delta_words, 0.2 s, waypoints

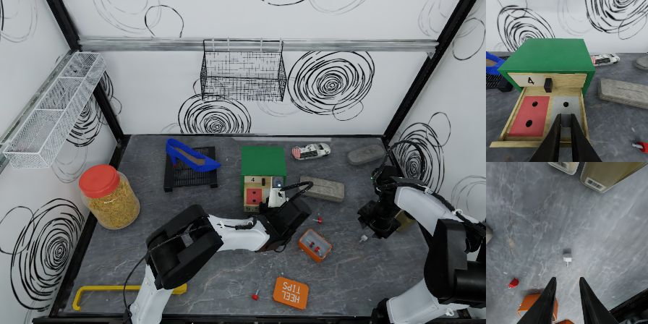R 401 791 392, 7 100 5, 59 0 -81, 34. L 104 750 484, 1 42 91, 100 -1 -1, 15. Camera 861, 1 76 64, 100 -1 0

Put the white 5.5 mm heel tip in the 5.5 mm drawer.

R right 0 tipaway 0 open 1 L left 1 down 8 tipaway 0 close 15
